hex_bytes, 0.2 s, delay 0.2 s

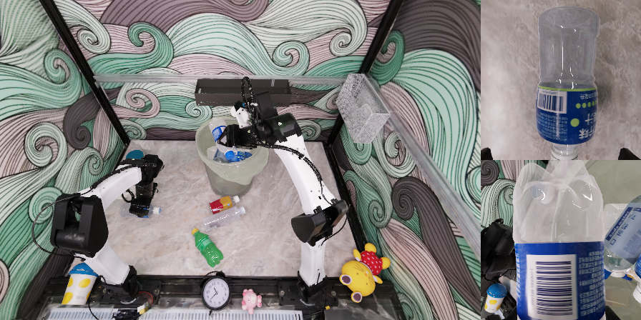R -44 511 510, -70 62 35, 71 57 41, 55. L -387 782 422, -33 95 -2, 0 2 100, 93. Camera 879, 0 76 64, 100 0 0

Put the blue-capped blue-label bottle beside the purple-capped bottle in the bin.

87686795278988E9977F37FB7FB8927FC7FB7F0028
